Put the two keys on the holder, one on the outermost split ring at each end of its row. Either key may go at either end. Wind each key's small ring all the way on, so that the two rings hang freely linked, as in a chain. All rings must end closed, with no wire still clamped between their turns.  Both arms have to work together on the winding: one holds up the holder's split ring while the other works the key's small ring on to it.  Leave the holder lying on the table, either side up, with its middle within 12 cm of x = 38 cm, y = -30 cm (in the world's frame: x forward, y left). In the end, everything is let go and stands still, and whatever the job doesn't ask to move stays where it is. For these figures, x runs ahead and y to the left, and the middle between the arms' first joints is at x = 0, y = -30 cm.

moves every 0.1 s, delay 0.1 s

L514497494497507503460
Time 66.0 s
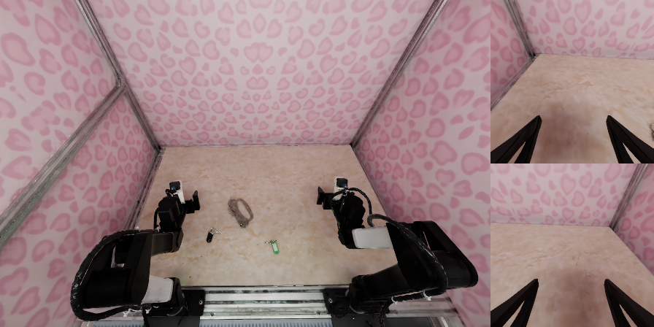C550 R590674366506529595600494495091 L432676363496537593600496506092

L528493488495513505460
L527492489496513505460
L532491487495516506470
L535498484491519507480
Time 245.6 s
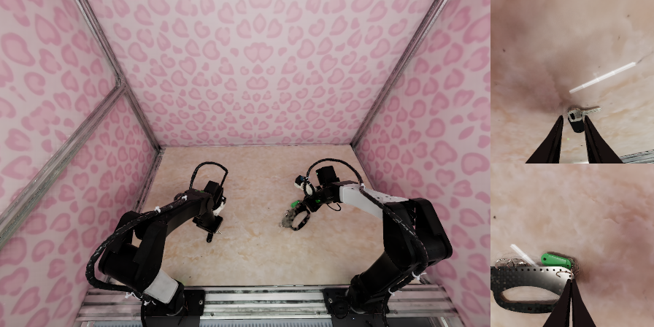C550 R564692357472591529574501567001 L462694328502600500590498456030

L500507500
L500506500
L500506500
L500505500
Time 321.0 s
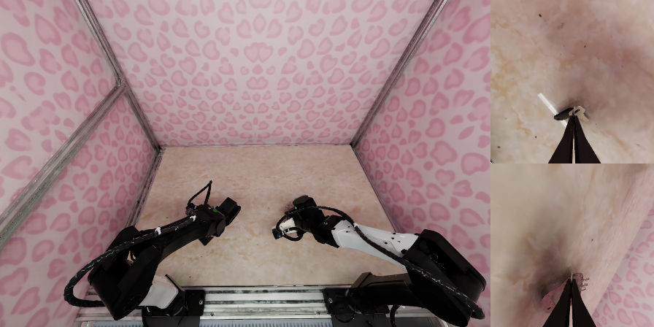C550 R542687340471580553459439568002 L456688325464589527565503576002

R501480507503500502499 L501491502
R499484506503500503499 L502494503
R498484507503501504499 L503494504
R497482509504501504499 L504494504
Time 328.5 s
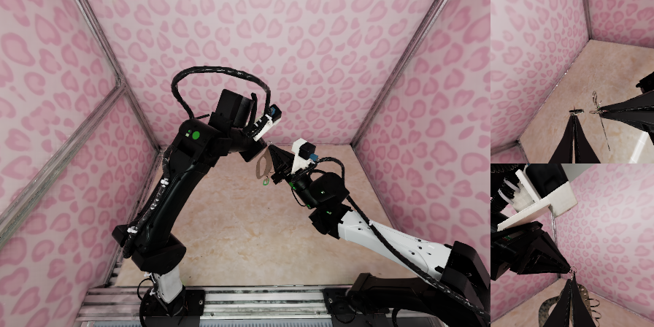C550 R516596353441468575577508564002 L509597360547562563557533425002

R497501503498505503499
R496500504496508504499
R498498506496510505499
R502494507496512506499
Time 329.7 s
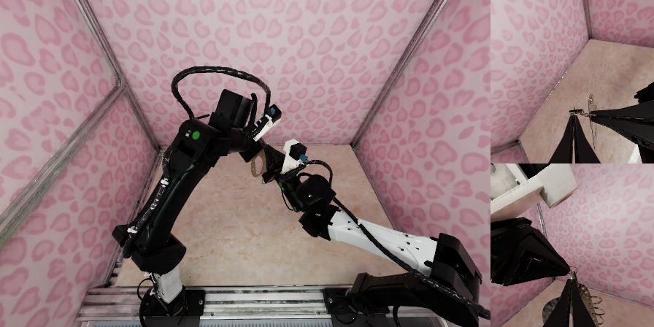C550 R513597355454471584584516552002 L509597359547562563557533425002

R502496500
R502498500
R502498500
R501498500
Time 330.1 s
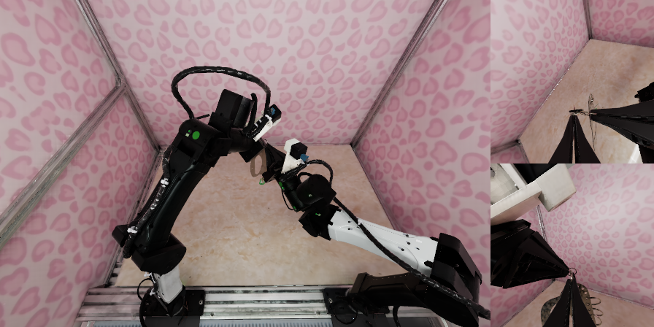C550 R514597355454471584584516551002 L509597359547562563557533425002

R501498500
R501498500
R501498500
R501498500
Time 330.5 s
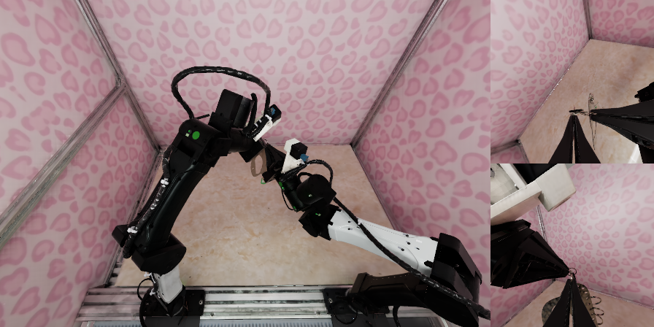C550 R514597355454471584584517551002 L509597360547562563557533425002

R501498499
R501498499
hold
hold
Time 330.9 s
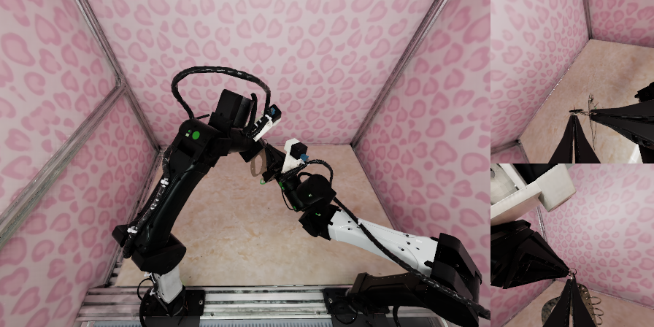C550 R514597355454471584584517551002 L509597360547562563557533425002

hold
hold
hold
hold
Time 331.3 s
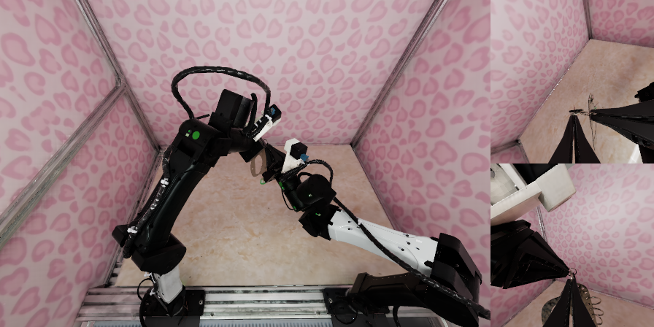C550 R514597355454471584584517551002 L509597359547562563557533425002

hold
hold
hold
hold
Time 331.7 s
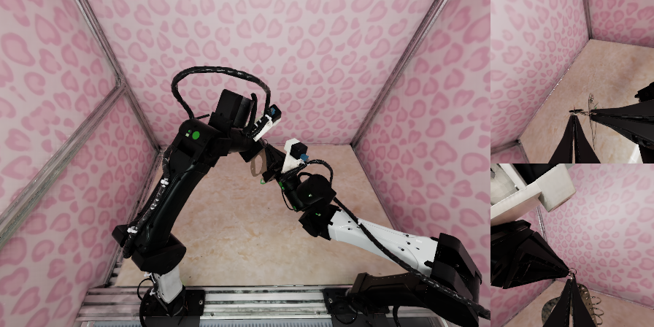C550 R514597355454471584584517551002 L509597360547562563557533425002

hold
hold
hold
hold
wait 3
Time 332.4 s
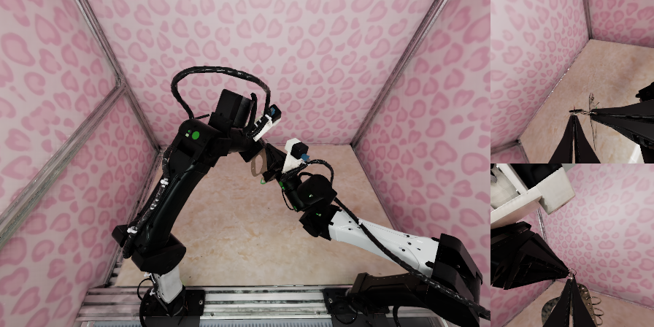C550 R514596355455470584584517551002 L509597359547562563557533425002

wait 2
R498501502
R497500503
R497500504
R496500505
R495502505
R495504505
R495506505
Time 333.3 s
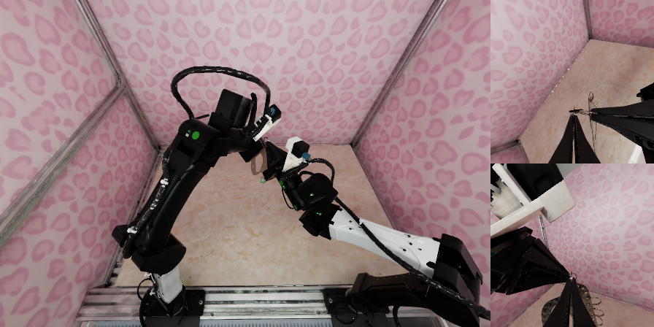C550 R514594355455469584584517552002 L509597359547562563557533425002

R495508505
R494508505
R495508505
R495508504
R496507503
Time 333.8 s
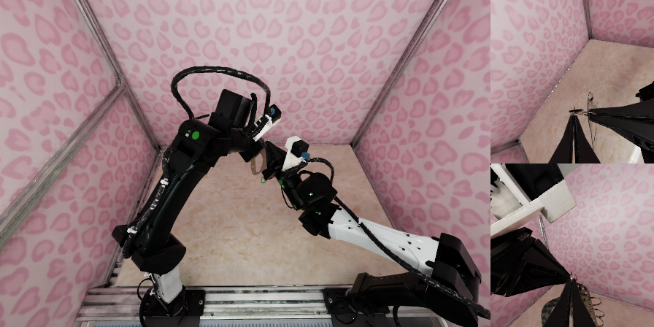C550 R513595356455469584584517552002 L509597359547562563557533425002

R498504502
R499502501
hold
hold
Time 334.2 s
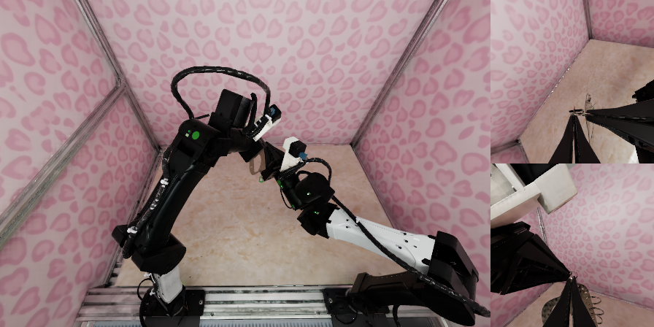C550 R513596356455470584584517552002 L509597359547562563557533425002

hold
hold
hold
hold
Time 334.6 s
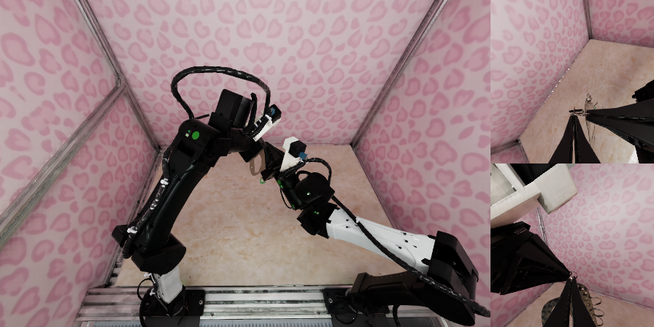C550 R513596356455470584584517552002 L509597359547562563557533425002

hold
hold
hold
hold
hold
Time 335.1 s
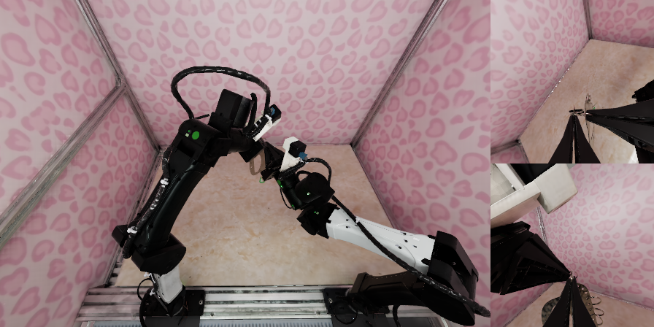C550 R513596356455470584584517552002 L509597359547562563557533425002

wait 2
R500499501
R500499502
R499499502
R499500502
R500501503
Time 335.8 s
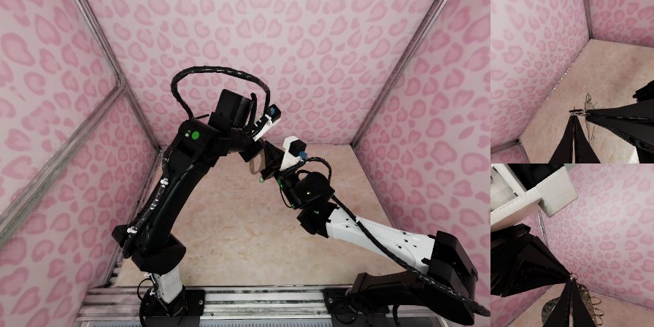C550 R513595356455469584584517552002 L508597360547562563557534425002

R500502503
R501503503
R502504504
R501504503
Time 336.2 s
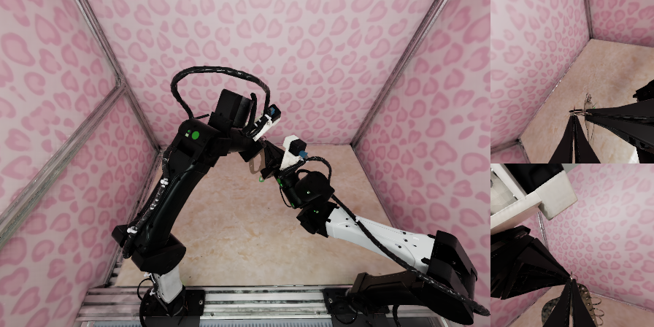C550 R513595357455469584584517551002 L508597360547562563557534425002

R500504502
R499504501
R499504501
R499503501
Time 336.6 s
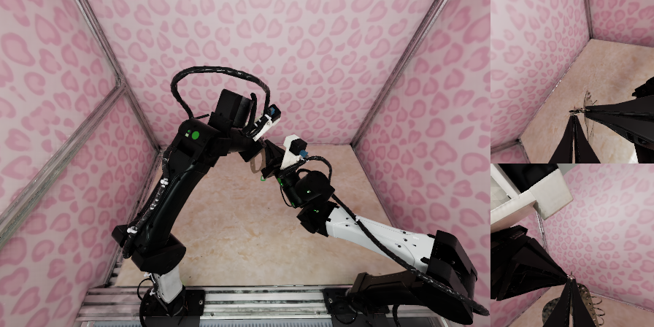C550 R513595357455469584584518551002 L508597360547562563557534425002

R499504501
R499503500
R499503500
R499504500
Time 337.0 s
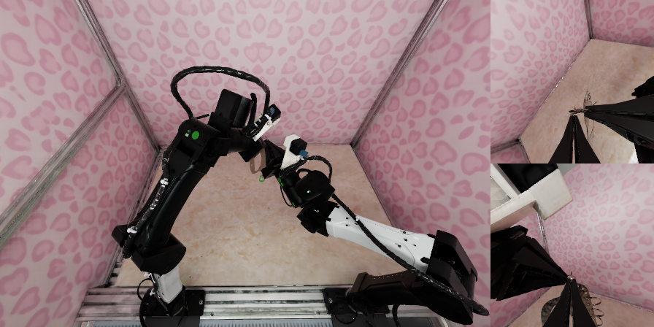C550 R513595357455469584584517551002 L508597360547562563557534425002

R499503500
R499503500
R499503500
hold
hold
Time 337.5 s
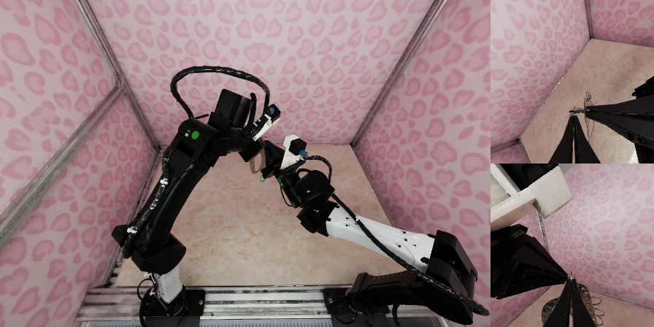C550 R513595357455470584584517552002 L508597360547562563557534425002

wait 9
R500502501499499502499
R501502501498499504499
R501503501497498505499
R501503502497498506499
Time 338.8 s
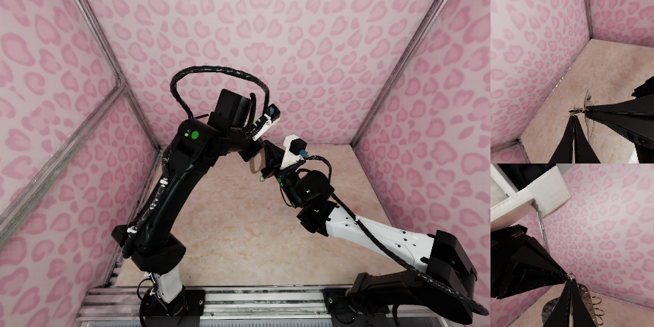C550 R513595357455470584583520552002 L508597360547562563557533425002

R501504502497498506499
R501504502497498506499
R501504502497498504499
R501503502498499503499
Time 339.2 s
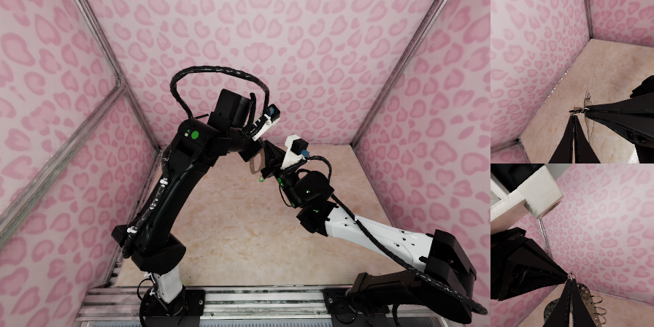C550 R513597357454470584581525553002 L508597360547562563557533425002

R502500501
R503498501
R503498501
R503498501
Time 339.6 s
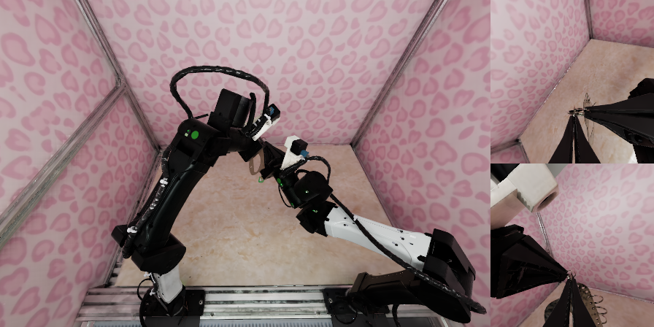C550 R512597358454471584580527553002 L508597360547562563557533425002

R503498501
R503498501
R503498501
R502498500
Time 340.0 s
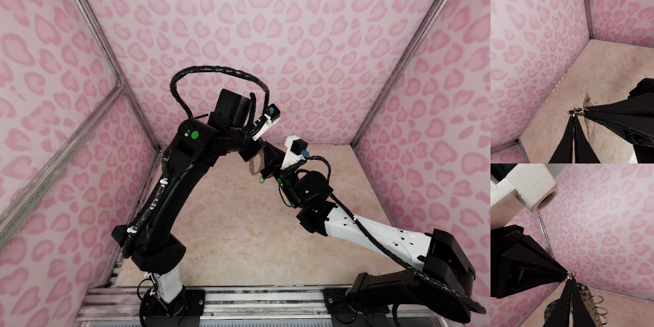C550 R512597358454470583580527554002 L508597360547562563557533425002

R502498500
R502498500
R502498500
R502498500
R501498500
R501498500
R501498500
R501498500
R501498500
R501498500
R501498500
R501498500
R501498500
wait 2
R501498500
R502498500
R502498500
R503498500
R503498500
R502498500
R502498500
R502498500
R502498500
R502498500
R502498500
R502498500
R502498500
R502498500
R502498500
hold
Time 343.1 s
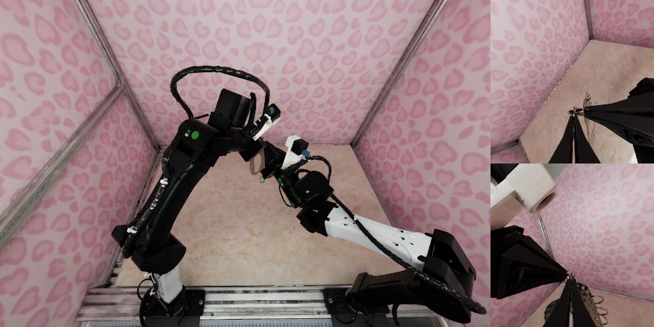C550 R513597358454470583580527554002 L508596360547561563557533425002

hold
hold
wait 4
R500500501498499503499
R501500501496497506499
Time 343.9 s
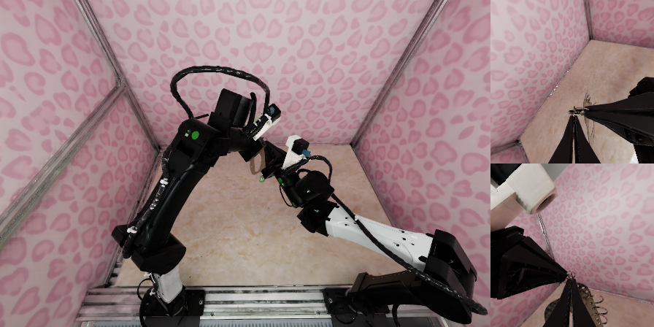C550 R513596358454470583580527554002 L508596360547561563557534425002

R501500501495496509499
R501500501494496511499
R501500501493496512499
R501500502493496513499
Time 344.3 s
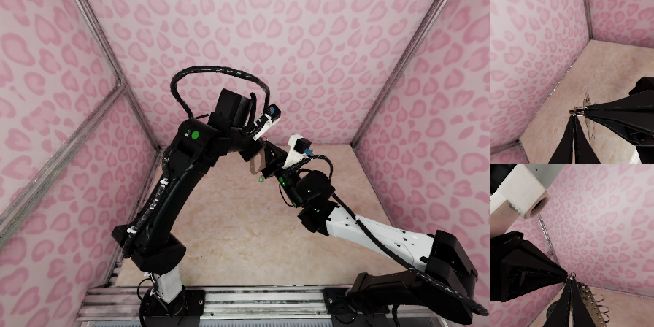C550 R513596357453470583575537556002 L508597360547561563557534425002

R501501502495497509499
R501501502496498506499
R501501502498500503499
R501501502
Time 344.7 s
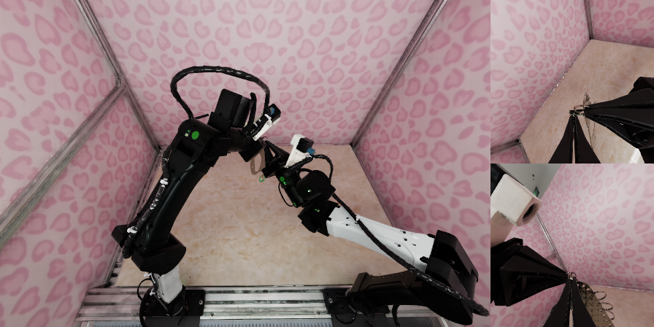C550 R513596357453470583570544556002 L508597360547561563557534425002

R501501502
R501501502
R501501502
R501501502
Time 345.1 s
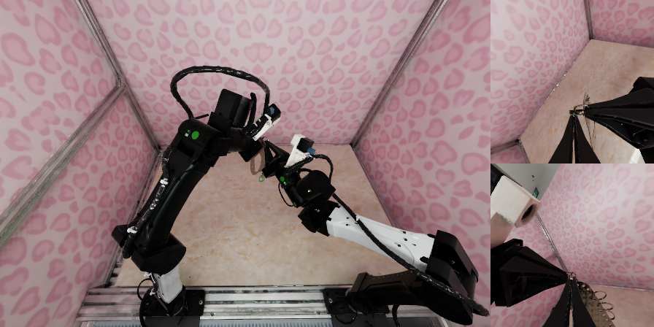C550 R513596357453470583570545556002 L508597360547561563557533425002

R501501502
R501501502
R501501502
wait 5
R501501502
R501501502
R501501502
R502501503
R502501503
R502501503
R501501503
R501501503
R501501503
R501501502
R501502502
R501501502
R501501502498499502499
R501502503497499505499
R501502503496498507499
R501502503496497507499
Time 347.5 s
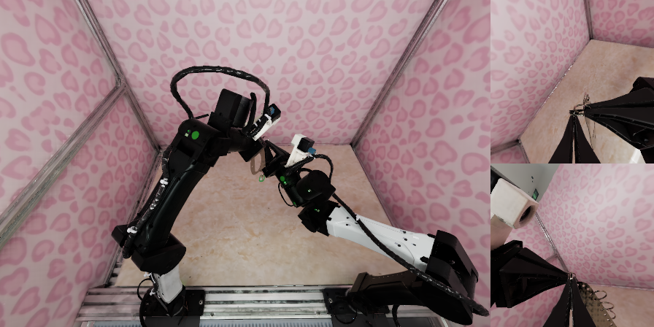C550 R513596358453470583568548556002 L508597360547561563557534425002

R501502503495497508499
R501502503495497508499
R501502503496498506499
R501502502498499503499
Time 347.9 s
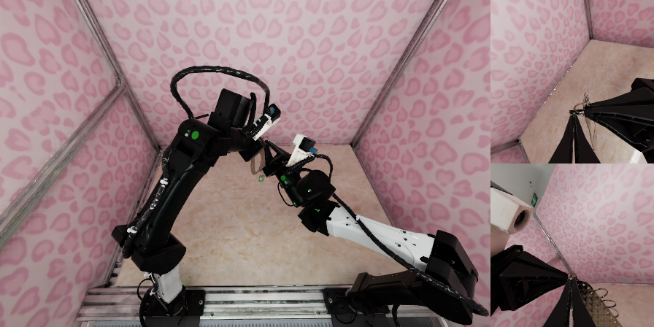C550 R513596358453469583562555556002 L508596360547561564557534425002

R501503502
R501503502
R501503502
R501503502
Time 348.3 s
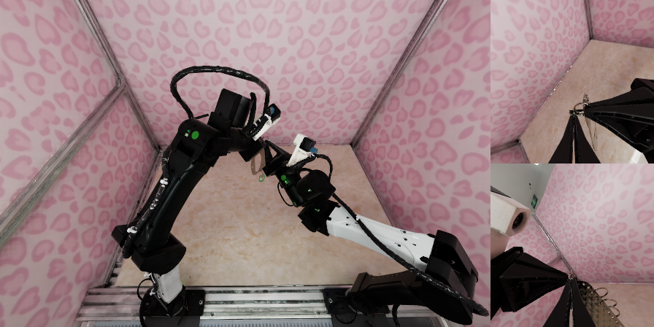C550 R514596358453469583561556555002 L508596360547561564557534425002

R501503502
R501503502
R501503502
R500503502498498504499
R500503502496497507499
R500504502495496509499
R500504502494495510499
R500504502494495511499
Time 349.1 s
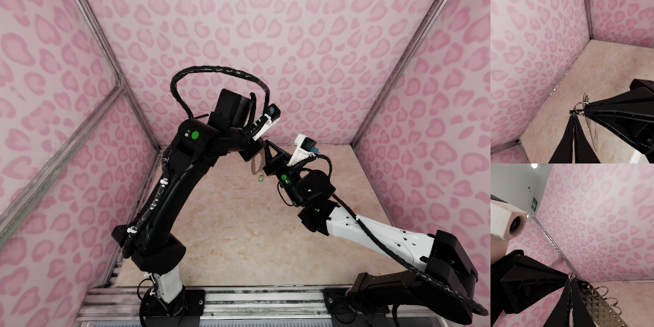C550 R514595358453469583556562555002 L508596360547561564557534425002

R499505502493495511499
R499505502495496508499
R498507502496497504499
R498507501498498502499
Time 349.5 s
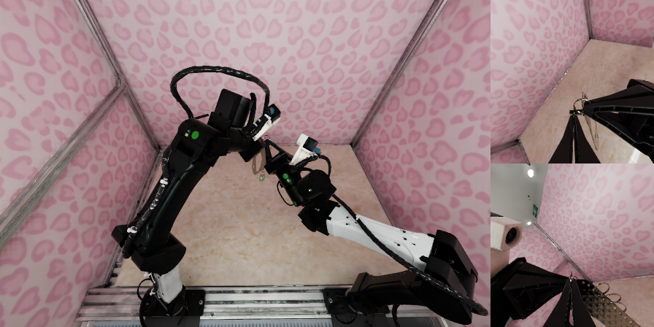C550 R514595358454468583548570553002 L508597360547562563557533425002

R498507501
R498507501
R498507501
R498507501
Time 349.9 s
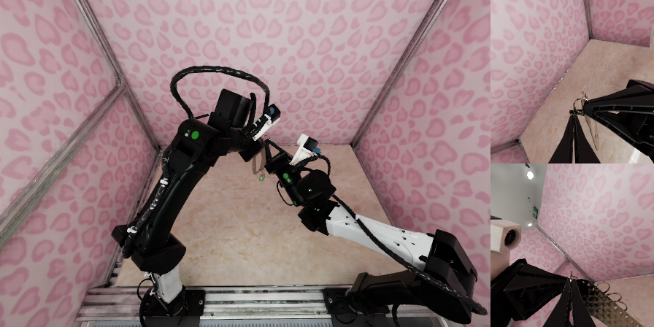C550 R514595358454468583546571553002 L508597360547562563557533425002

R498507501
R497507501 L500500500502501497500
R496507500 L500500501504503493500
R495507499 L500497500506504490500
R483505489500493498499 L505479506513504484500
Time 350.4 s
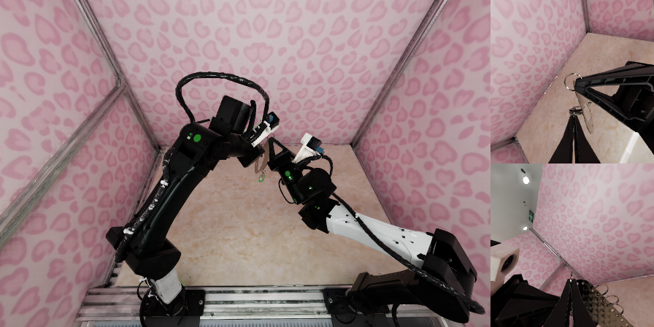C550 R519596363462469587550573547002 L506604356547567558555529422002

R477502485501490497499 L509471512516504481500
R475502484502488497499 L512473514517505481500
R475502484502488497499 L512474515515504484500
R474502483502487497499 L512475515513503487500
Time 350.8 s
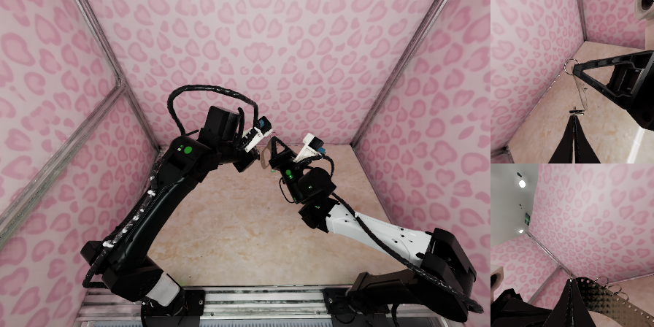C550 R520597363464470588551573545002 L505604356555558560556528422002

R474501483502487497499 L511473514511502490500
R474501483502487497499 L509476511510501492500
R477501484502488497499 L507479510508500493500
R480501486502489497499 L506480510508500494500
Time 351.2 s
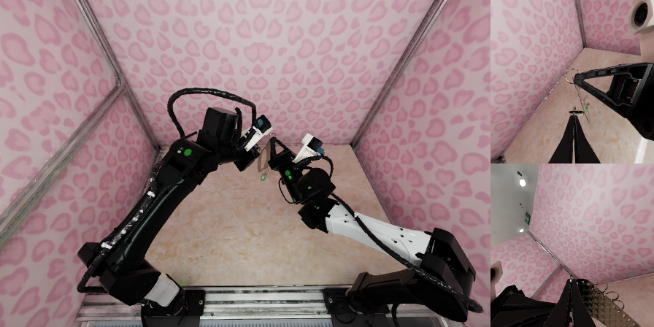C550 R517597361460470587549573548002 L507601357559553561556529422002

R486501491502492497499 L506482509507500494500
R492502494501495498499 L504485508506500495500
R495502496501497499499 L503488506505500496500
R498502498 L502493504503499498500
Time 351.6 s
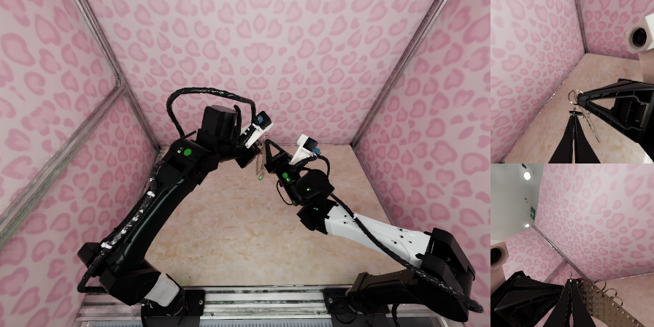C550 R515596360456469584547571551002 L508598359560549563557530423002

R498503499 L503495502
R498504499 L503496502
R498503499 L501498501
hold
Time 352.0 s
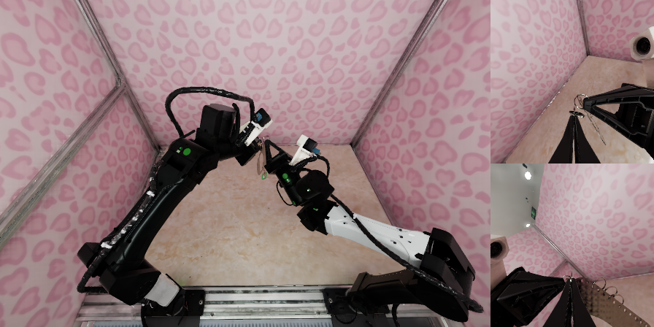C550 R514597359455469584547571552002 L508596360561546565558531425002

L501502499
L500504498
L500504498
L500504498
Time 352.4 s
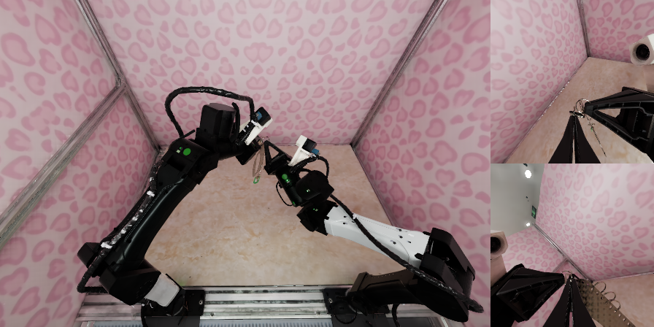C550 R514597359454469583547571552002 L508596360561545565558531425002

L500504498
L500504498
L500504498
L500503498
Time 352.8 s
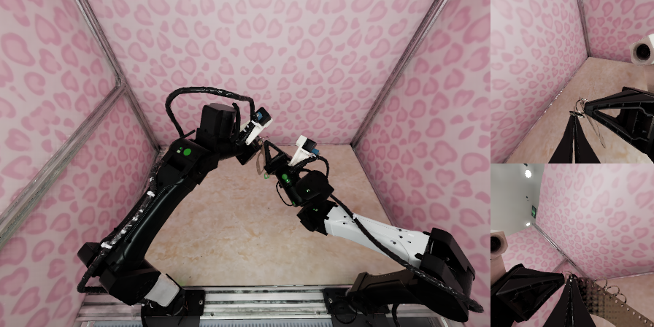C550 R514597359454469583547571552002 L508596360560545566558531425002

L500503498
L500502499
hold
hold
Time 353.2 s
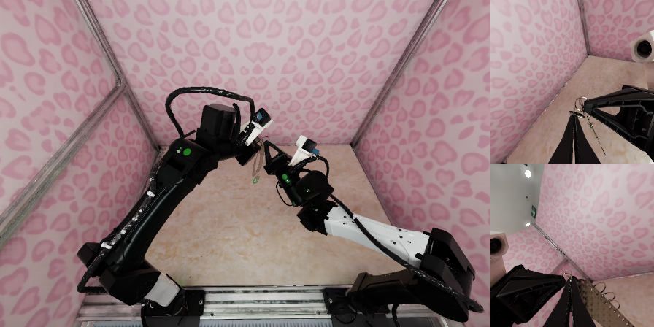C550 R514597359454469583547571552002 L508597360560547565558531425002

hold
hold
hold
hold
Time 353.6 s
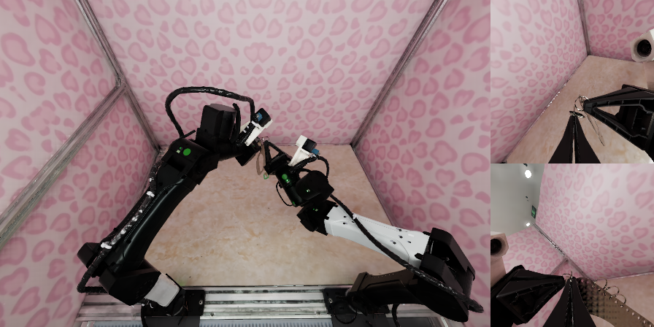C550 R514597359455469584547571552002 L508597360560547565558531425002

hold
hold
hold
hold
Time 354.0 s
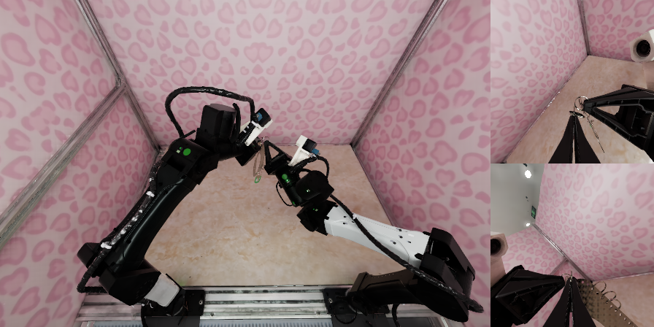C550 R514597359455469584548571552002 L508597360560547565558531424002

hold
hold
hold
hold
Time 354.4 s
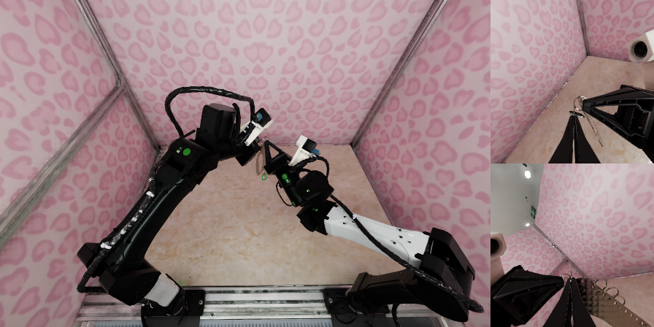C550 R514597359455469584548571552002 L508597360560546565558530424002

hold
hold
hold
hold
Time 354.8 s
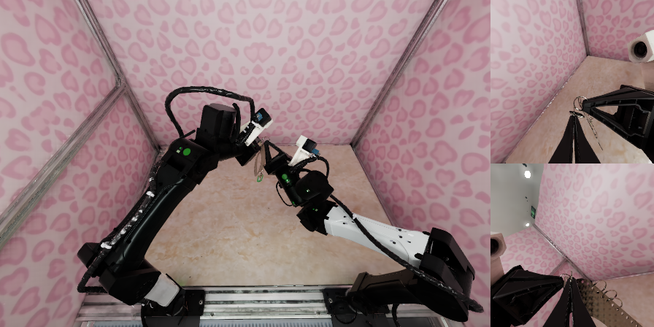C550 R514598359455469584548571552002 L508597360560547565558530424002

hold
hold
hold
hold
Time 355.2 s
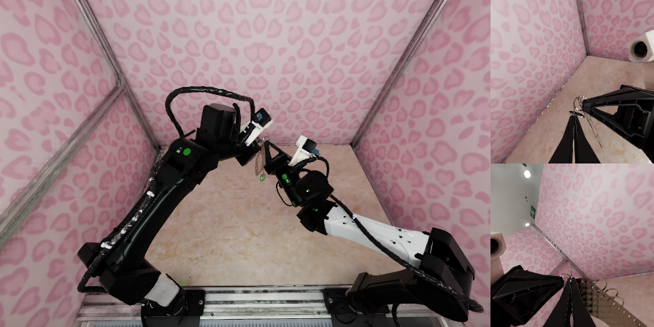C550 R514598359455469584548571551002 L508597360560547565558530424002

hold
hold
hold
hold
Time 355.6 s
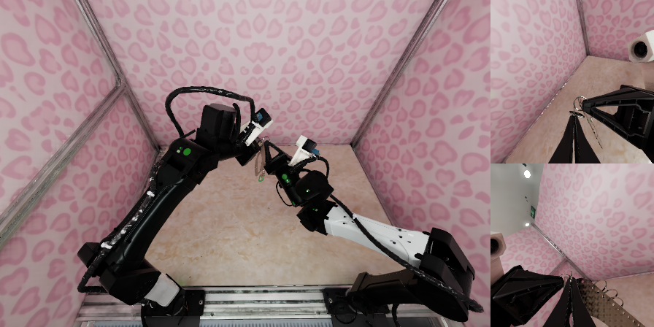C550 R514598359455469584548571551002 L508597360560547565558530424002

hold
hold
hold
hold
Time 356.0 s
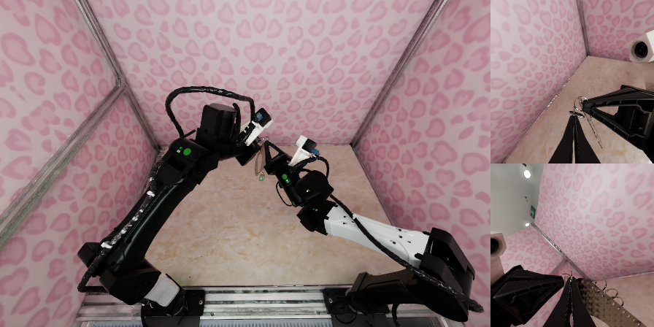C550 R514598359455469584548571551002 L508597360560546565558530424002

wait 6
R501499497501500498499
R503500494502501497499
R502500493505503491499
R501499492507505486499
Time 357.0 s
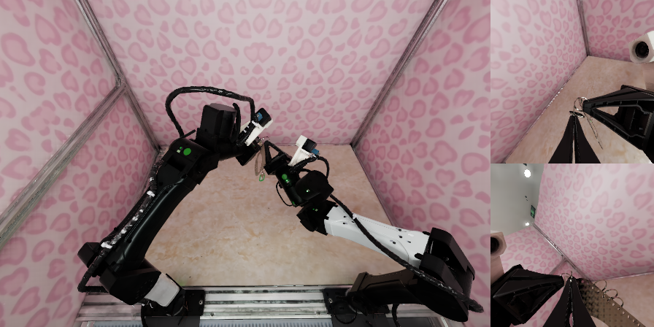C550 R514598359455469584550569552002 L508597360560546565558530424002

R501499491509506483499
R500498490510507482499
R500496489511508481499
R500495489511508481499
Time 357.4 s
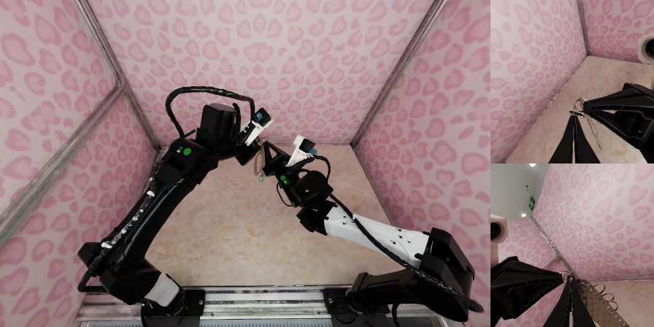C550 R514598359455470584564555554002 L508597360560546565558531424002

R499494489512507480499
R499492489512507481499
R503491493512509481499
R503490494512509481499 L501500498
